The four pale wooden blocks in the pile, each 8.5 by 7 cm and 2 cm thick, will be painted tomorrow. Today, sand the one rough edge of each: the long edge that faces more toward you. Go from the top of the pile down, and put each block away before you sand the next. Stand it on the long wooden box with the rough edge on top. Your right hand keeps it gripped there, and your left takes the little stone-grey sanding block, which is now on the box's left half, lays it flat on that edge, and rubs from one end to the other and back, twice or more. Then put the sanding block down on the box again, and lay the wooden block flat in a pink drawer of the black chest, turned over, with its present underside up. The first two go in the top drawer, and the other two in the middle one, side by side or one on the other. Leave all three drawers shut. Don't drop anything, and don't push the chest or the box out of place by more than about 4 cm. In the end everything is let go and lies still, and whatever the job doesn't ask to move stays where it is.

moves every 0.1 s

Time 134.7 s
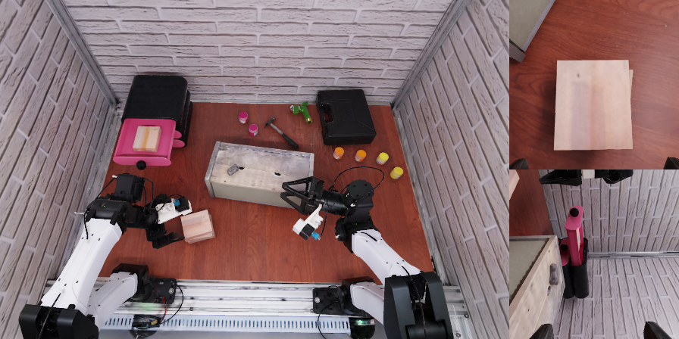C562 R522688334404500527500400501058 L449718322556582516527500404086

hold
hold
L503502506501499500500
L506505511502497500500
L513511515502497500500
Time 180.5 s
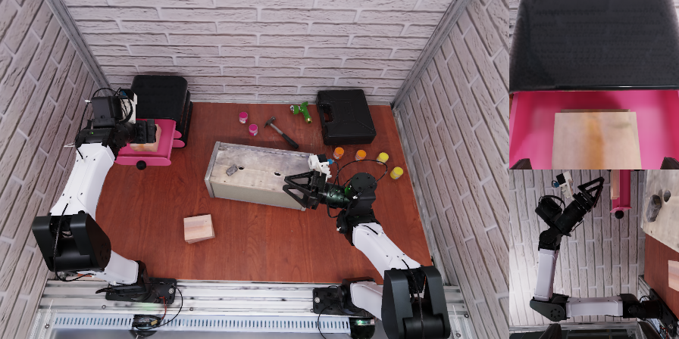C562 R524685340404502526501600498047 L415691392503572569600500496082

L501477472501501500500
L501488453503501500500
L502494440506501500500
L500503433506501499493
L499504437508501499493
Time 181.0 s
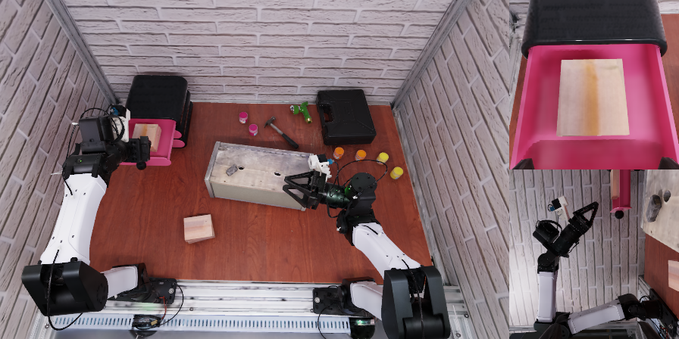C562 R524685340404502526501600498047 L415688372503569573600500496078

L498511454509501500491
L499519467508501500495
L500532485506501500500
L499539496504500500500
L500538502
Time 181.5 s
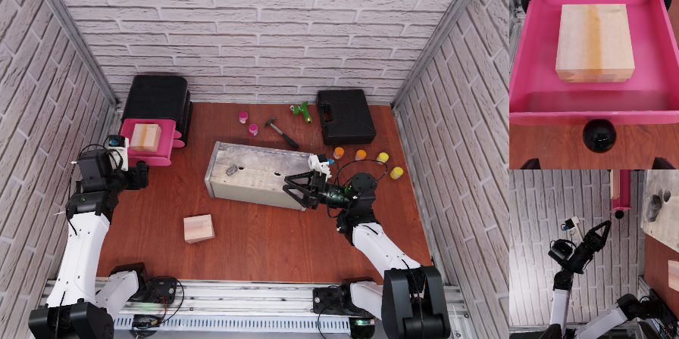C562 R524685340404502526501600498047 L414699360503565576600500496071

L499531505503500500500
L499518512504500500500
L499511518503500500500
L500507523
L500505525
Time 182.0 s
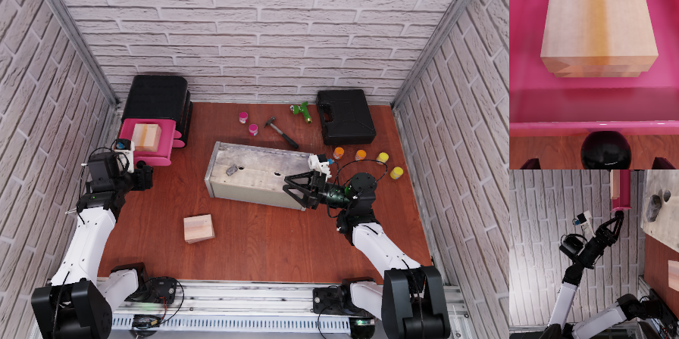C562 R524685340404502526501600498047 L414708365503566575600500496071

L500500530503499500500
L499495535505498500500
L499493541505498500500
L500492545505498500500
L500491549504498500500
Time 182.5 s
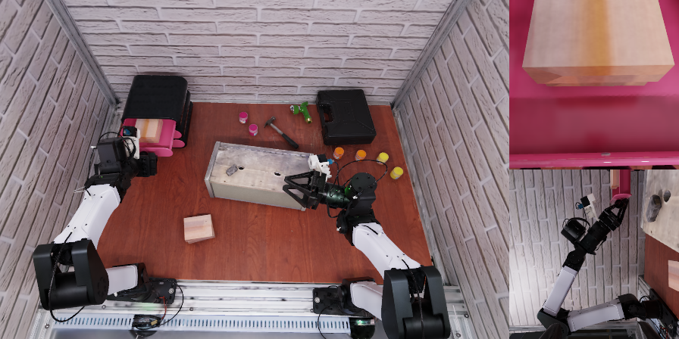C562 R524685340404502526501600498047 L415711379504568574600500495071

L500491551504499500500
L500491550504499500500
L500492548504499500500
L501492540504499500500
L501492534504499500500
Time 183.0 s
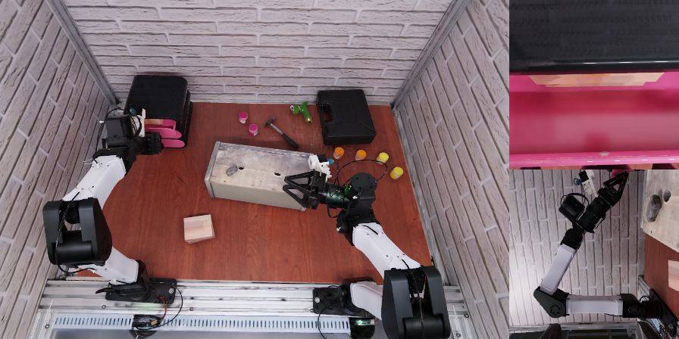C562 R524685340404502526501600498047 L415711397504567574600500495071

L501492526503499500500
L501493522503498500500
L501494517
L501497512
L500498507
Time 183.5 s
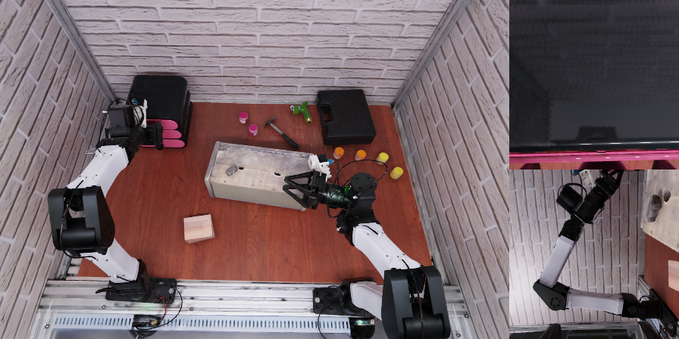C562 R524685340404502526501600498047 L416709404504566575600500495071

L500498504
L500499502
L500499502
L500499502
L500499502
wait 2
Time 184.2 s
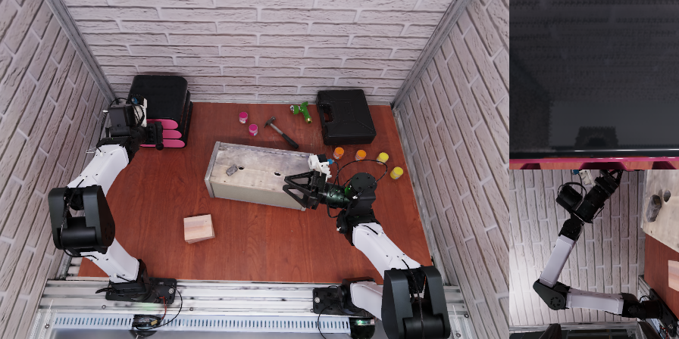C562 R524685340404502526501600498047 L416709405503566575600500496071

hold
hold
L500498497
L501498493501501499500
L502495485503501497493
L502493477505501496493
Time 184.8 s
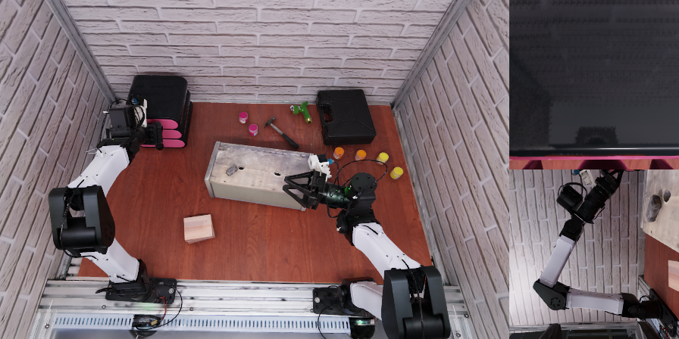C562 R524685340404502526501600498047 L416709404503565576600500496068

L503490476511499488493
L504484481517498481500
L501486490523496473495
L500488495526496467500
L499490497527496465495
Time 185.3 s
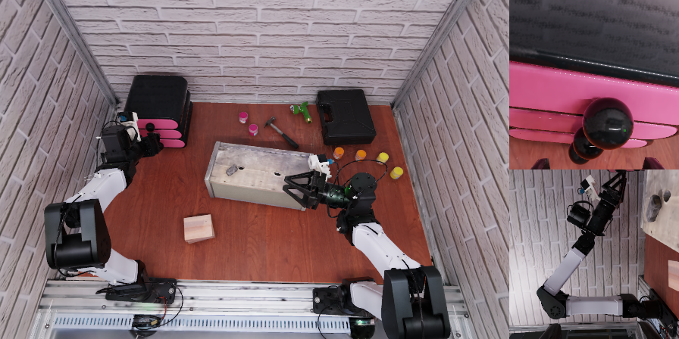C562 R524685340404502526501600498047 L415711397512549586597474501058

L499487498529496464500
L499492498527496465495
L499501496524496467500
L500508501517497474500
L501509506512497480500
